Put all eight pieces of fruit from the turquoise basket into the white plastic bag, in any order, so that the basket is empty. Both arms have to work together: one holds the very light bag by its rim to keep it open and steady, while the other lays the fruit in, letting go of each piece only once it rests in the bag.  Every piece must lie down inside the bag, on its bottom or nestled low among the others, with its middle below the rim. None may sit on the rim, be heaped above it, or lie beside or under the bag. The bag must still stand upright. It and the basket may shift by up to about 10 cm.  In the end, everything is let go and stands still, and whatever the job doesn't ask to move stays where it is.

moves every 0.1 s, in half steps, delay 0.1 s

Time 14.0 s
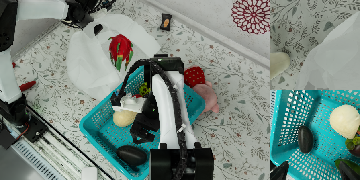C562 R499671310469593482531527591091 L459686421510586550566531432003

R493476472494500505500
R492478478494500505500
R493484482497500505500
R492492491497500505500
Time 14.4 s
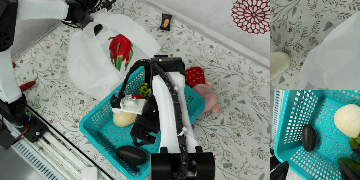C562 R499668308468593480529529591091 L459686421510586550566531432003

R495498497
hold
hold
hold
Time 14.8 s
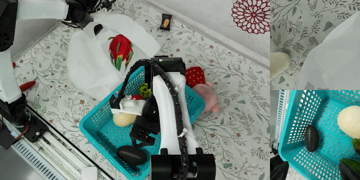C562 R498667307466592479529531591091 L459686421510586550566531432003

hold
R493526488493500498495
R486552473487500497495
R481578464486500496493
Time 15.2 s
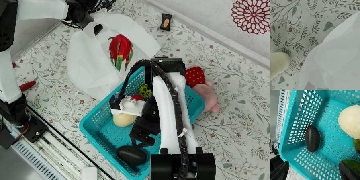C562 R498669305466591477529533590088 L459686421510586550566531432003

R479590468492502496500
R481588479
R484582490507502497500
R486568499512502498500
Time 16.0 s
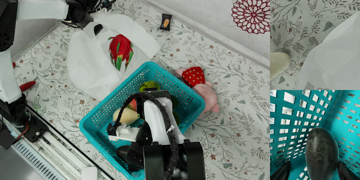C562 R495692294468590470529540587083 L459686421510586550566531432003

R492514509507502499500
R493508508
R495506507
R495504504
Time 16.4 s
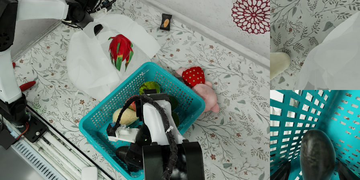C562 R494693294467590472530538588083 L459686421510586550566531432003

R495504504
R497502503
R497502503
hold
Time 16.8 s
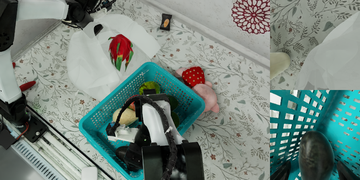C562 R494694295467591473530537588083 L459686421510586550566531432003

hold
hold
hold
R500500497497500500460
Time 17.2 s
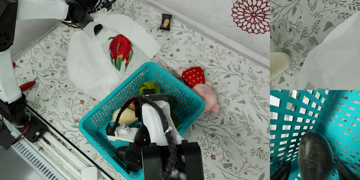C562 R494694295467591473530537588083 L459686421510586550566531432003

R500500497497500500460
R502500499497500500467
R500500497497498500483
R500500497497498500484
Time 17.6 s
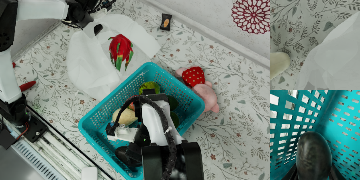C562 R494694295467591473530537588049 L459686421510586550566531432003

R502500499497500500484
R506466513507500502490
R510432528517500505490
R515384550528500506490
R519350565536500510490
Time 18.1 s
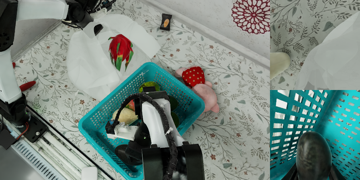C562 R494689297467591476530535589049 L459686421510586550566531432003

R510338579539500510490
R499346581534500511490
R473372594534500514490
R455396606534502516490
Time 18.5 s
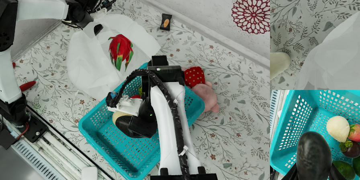C562 R495663312463593499530513595049 L459686421510586550566531432003

R430440623530504525490
R413468637530508530490
R398492647531510532490
R391500660534512532490
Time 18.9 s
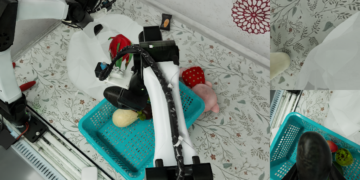C562 R485652330454588513530502595049 L459686421510586550566531432003

R386504667540514534490
R385504673546514538490
R396518664542514536490
R402526662538514531490
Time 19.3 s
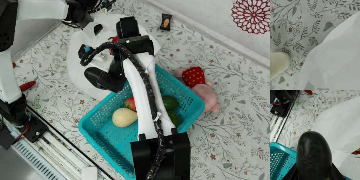C562 R469656349444579524534496594049 L459686421510586550566531432003

R418546643525512521490
R430560623512510511490
R450572594505506506490
R467582570501506502490
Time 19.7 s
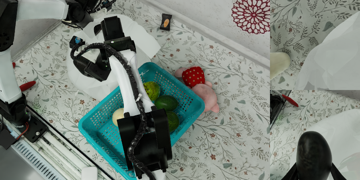C562 R455669368439573530538495592049 L459686421510586550566531432003

R485586545496506498490
R490582542496506498490
R481562549505506506490
R469548554513504516490
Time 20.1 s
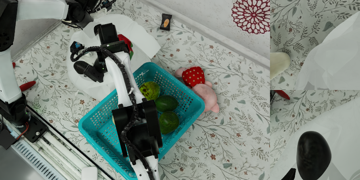C562 R453685371440576525540502592049 L459686421510586550566531432003

R463526559519502521490
R458510560523502525490
R465510552519500521490
R470510545517500515490
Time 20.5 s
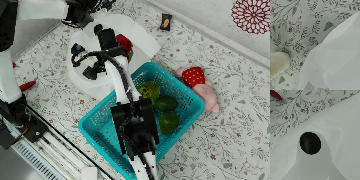C562 R450689376435571528541501591049 L459686421510586550566531432003

R478508536514500511490
R482502532515500509490
R485492530513500507490
R487494526512500506490
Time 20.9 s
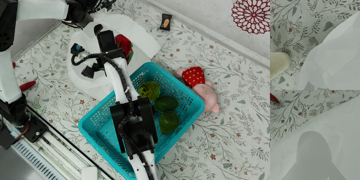C562 R448691377434569529541502591049 L459686421510586550566531432003

R489494524512500506490
R490496523511500507490
R492496522509500505490
R495496517508500504490
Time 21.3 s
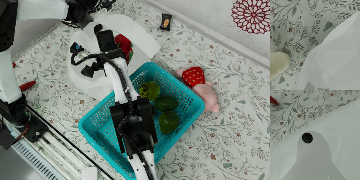C562 R447691378433568530541500591049 L459686421510586550566531432003

R497494513507500502490
R499496506
hold
hold
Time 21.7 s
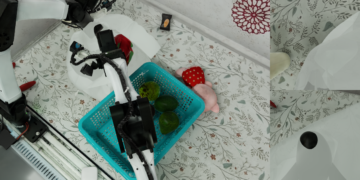C562 R447690380432566532541498591049 L459686421510586550566531432003

R502502496
R502502496
R502502496
R502500496
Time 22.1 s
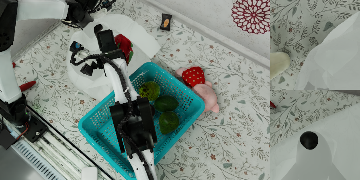C562 R447690380432566533541497591049 L459686421510586550566531432003

R502500496
hold
R502496499
R502494499
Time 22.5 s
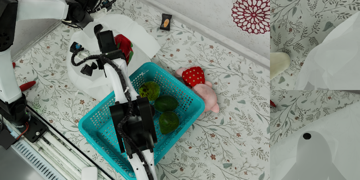C562 R447691380432566532541498591049 L459686421510586550566531432003

R502494499
R502494499500500500516
R502494499500500500516
R500494500500500500513
R500494500
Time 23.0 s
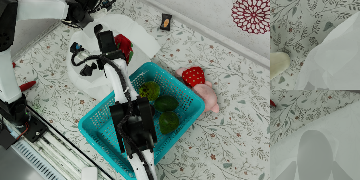C562 R447691380432566532541498591063 L459686421510586550566531432003

R498492501
R500492503
R513460494504500499500
R528430487507498499500
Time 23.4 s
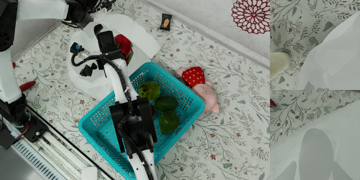C562 R447691379432566531541499591063 L459686421510586550566531432003

R548380474512496498500
R564340471517496499500
R578324466518494501500
R581330457517494499500
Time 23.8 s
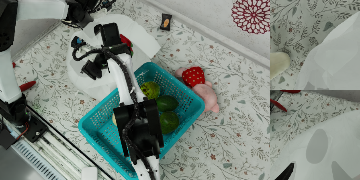C562 R453674376432565534541495591063 L459686421510586550566531432003

R585372424513488494500
R584410394511486488500
R577468360514476476512
R571502350522468467512
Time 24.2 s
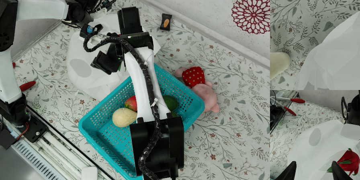C562 R467651364433564538538486592066 L459686421510586550566531432003

R562540347527464463514
R558560355530466460508
R556566372532468464510
R556558388535470464507
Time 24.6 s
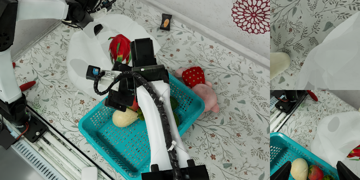C562 R475656334437571531520476595083 L459686421510586550566531432003

R550546413533474468508
R545540428530478470505
R531526465522484480500
R521518491514492486500
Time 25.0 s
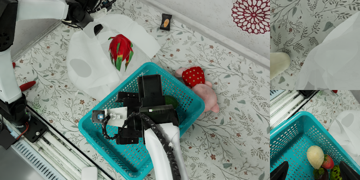C562 R481663315443575533503462592092 L459686421510586550566531432003

R514510511508496491500
R512512511505498493500
R510512510502500493500
R509512508
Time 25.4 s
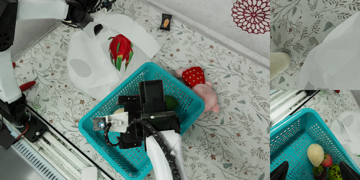C562 R482664314444575535499457590092 L459686421510586550566531432003

R507512505
R505512503
R504510502
R503508500
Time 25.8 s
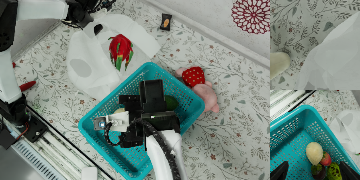C562 R483664315445576536499456590092 L459686421510586550566531432003

R502504499
hold
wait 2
R495534517500500500495
R490568536500500500495
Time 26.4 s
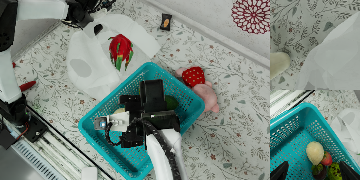C562 R484666315446576535499457590091 L459686421510586550566531432003

R491596549
R490600557
R491578559510500502500
R491560559513500503500
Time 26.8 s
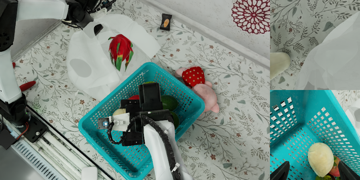C562 R484683320447579531498462593088 L459686421510586550566531432003

R491540549513500503500
R491530540511500504500
R493514526508500504500
R493504516505500503500
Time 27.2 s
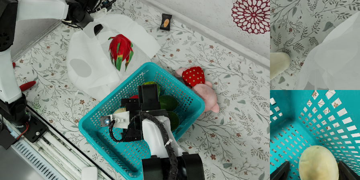C562 R483691326446577534498459591088 L459686421510586550566531432003

R491496508
R491496505
R493498501
R493498501
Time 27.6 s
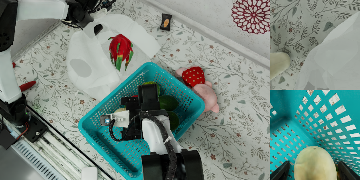C562 R483691328446576536499457590088 L459686421510586550566531432003

R493498501
R494498499
R496498498
R496498498
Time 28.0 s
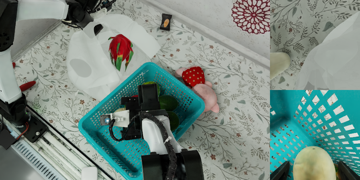C562 R483691328446576536499457590088 L459686421510586550566531432003

hold
hold
hold
R497500500500500500460
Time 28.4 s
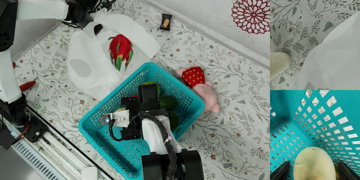C562 R483691328445576536499457590088 L459686421510586550566531432003

R498500501500500500460
R500500500500500500469
R500500500500500500481
R500500500502500499481
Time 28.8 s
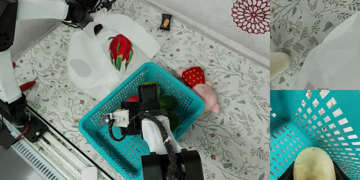C562 R482691328445576536499457590058 L459686421510586550566531432003

R500500500500500500481
R503466485500506500490
R503432469498510501490
R504380451497518503490
R503340446498522504490
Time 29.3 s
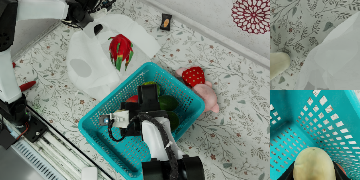C562 R482684325445575537503458591058 L459686421510586550566531432003

R500332477494530505490
R497336515488538504490
R499388540483556511490
R504440543477572516490
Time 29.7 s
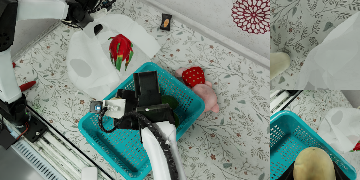C562 R480658326446571545515455588058 L459686421510586550566531432003

R507490551472584520490
R507494569476590522490
R505482599486594524490
R504470620495598525490
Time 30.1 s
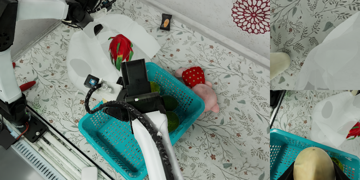C562 R479657335459575552553474580058 L459686421510586550566531432003

R504468641499600524490
R502472652500600526490
R504474646500600526490
R509478632500598526490
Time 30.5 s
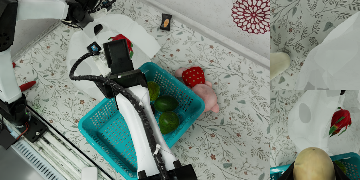C562 R477656354474575561582484555058 L459686421510586550566531432003

R513484605496598524490
R515494586493598523490
R515532583490580516490
R517570584485562507490
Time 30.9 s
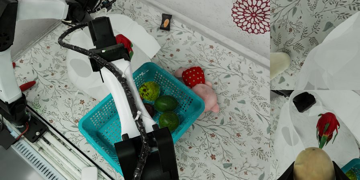C562 R476657374493576565599500511058 L459686421510586550566531432003

R520608563484546500490
R522628536483536495490
R524622514485530494490
R524604520491526495490
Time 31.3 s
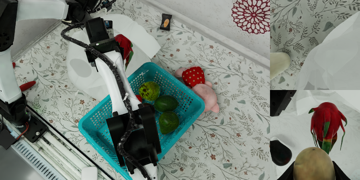C562 R477678381503583555600501493058 L459686421510586550566531432003

R526574548511520494490
R530544579529514492490
R532504600546510491490
R536484608551508490490
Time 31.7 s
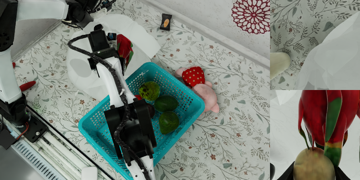C562 R478691384506583555599501488058 L459686421510586550566531432003

R538482595548508489490
R541486580542508489490
R537494562531506488490
R531502552522506490490
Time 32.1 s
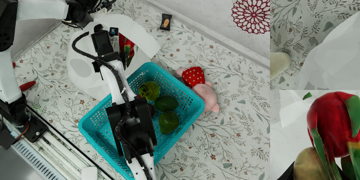C562 R480691395507571570599503487058 L459686421510586550566531432003

R527502540515506490490
R528500529511506491490
R529502520508506491490
R529502517507506489490
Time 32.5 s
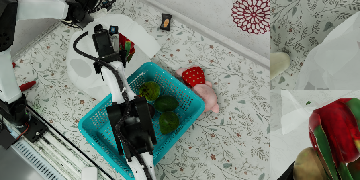C562 R479691398507569572599503487058 L459686421510586550566532432003

R529502517507506489490
R531502516505508491490
R528502513504508492490
R526502510503506495490
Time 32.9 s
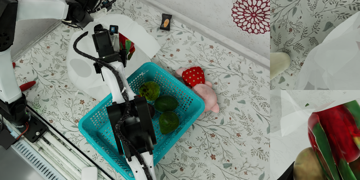C562 R481691399509567574599501487058 L459686421510586550566532432003

R521504504502504496490
R517504502
R516504500
R512506498
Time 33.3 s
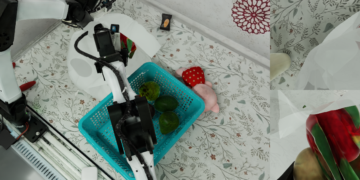C562 R481690400510566575599501486058 L459685422510586550567532433003

R512506498 L497502497
R512506498 L497502497
R510506497 L497502497
R510506497 L499502496
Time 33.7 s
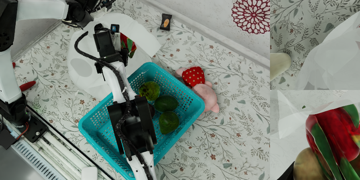C562 R481690400510565575599501486058 L459685422510586550567532433003

R510506497 L499502496
R510506497 L499502496
R509506495 L497502497
R509506495
R509506495
R509506495496502498516 L497502497
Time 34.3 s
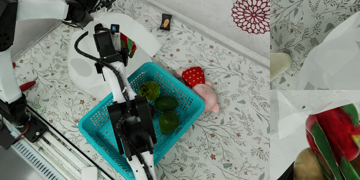C562 R481690400510565575599501486058 L459685422510586551567532433003

R509506495496502498516
R509506495496502498513
R492500496
R479496496
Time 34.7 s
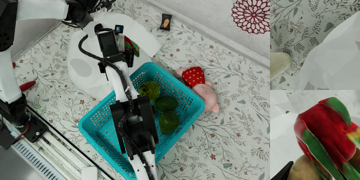C562 R487692400515566573598497482073 L458686421509586550566532432003

R468490498501494504500
R456446502510492510500 L504498505
R457404507518494513500 L504498505
R461350503527496517500 L504498505
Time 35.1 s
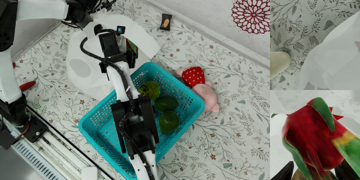C562 R488693400516567573598496481073 L458686421509587549566532432003

R469294500534500519500 L503498503
R485254479543504522500 L503498503
R499242457547508523500 L503498503
R519292418543520527500 L503498503
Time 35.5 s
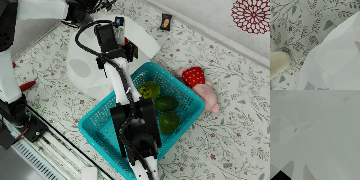C562 R487674397515561578598503480073 L458686421509587549566532432003

R530340401536532532500 L503498503
R543406378523548538508 L503498503
R548444369514558543508 L503498503
R553472362511560542508 L503498503
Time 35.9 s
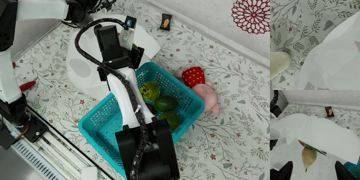C562 R495658378522556580592515464078 L458686421509587549566532432003

R560486354510556541500
R563496349509554536505
R563500349509552536500
R561500359509550534505
